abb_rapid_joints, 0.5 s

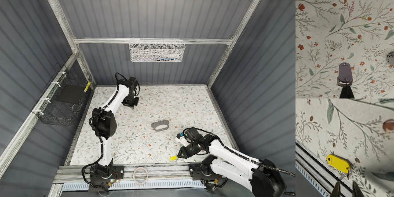R joints 32 55 22 -46 -30 14, 79 -153 37, -13 52 -84, 32 -78 -53, 15. L joints -20 118 114 -82 3 -6, 386 158 154, 6 -7 -100, -23 -97 6, 2. Camera -119 67 876, 63 -2 -78, -3 -100 1
T_ROB_R: MoveAbsJ [31.6,55.2,21.7,-45.5,-30.4,13.7], vmax, fine, tool0;
T_ROB_R: g_MoveTo 15.5;
T_ROB_L: MoveAbsJ [-19.8,118.0,114.5,-81.7,2.9,-6.4], vmax, fine, tool0;
T_ROB_L: g_MoveTo 1.8;

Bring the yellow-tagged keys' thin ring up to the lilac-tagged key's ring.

T_ROB_R: MoveAbsJ [33.7,57.2,19.5,-39.8,-28.9,17.0], vmax, fine, tool0;
T_ROB_R: g_MoveTo 15.1;
T_ROB_L: g_MoveTo 0.0;
